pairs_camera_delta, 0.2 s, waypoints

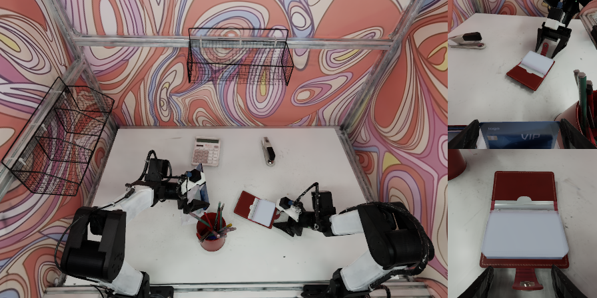R 206 260 921, -74 12 66, 40 -71 58, 61. L -69 155 852, 87 15 47, 20 76 -61, 85. Camera 891, 1 -63 -77

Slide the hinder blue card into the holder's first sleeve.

R: position x=+1 y=+2 z=+4 rotation rx=-0.5 ry=+0.5 rz=+0.5 grip=-1 | L: position x=+0 y=+0 z=+0 grip=-4
